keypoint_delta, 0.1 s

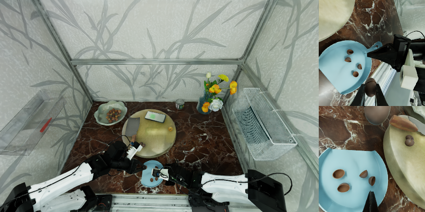R -9 823 245, -67 61 42, 20 -40 89, 0. L -103 751 241, 79 61 5, 57 -70 -44, 15. Camera 888, -2 75 67, 100 2 0

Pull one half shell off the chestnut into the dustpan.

R493489501489487500489487500 L501502501491510506509489493
